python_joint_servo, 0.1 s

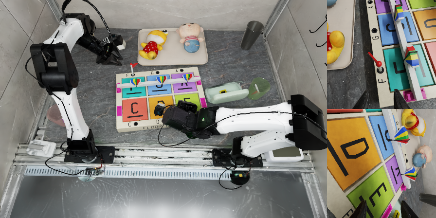R joints 78 72 39 -28 46 -15, 175 -61 130, 77 18 -61, 64 -25 73, 43. L joints 2 117 100 -75 43 95, 390 208 151, -1 -68 -73, -100 2 -1, 28. Camera -197 -1 840, 45 1 -89, 2 -100 1
right.servo_j([1.368, 1.258, 0.684, -0.481, 0.804, -0.270])
right.gripper.move(0.043)
left.servo_j([0.039, 2.039, 1.746, -1.314, 0.747, 1.654])
left.gripper.move(0.028)

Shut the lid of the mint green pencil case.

right.servo_j([1.236, 1.219, 0.801, -0.809, 0.692, 0.096])
right.gripper.move(0.044)
left.gripper.move(0.029)
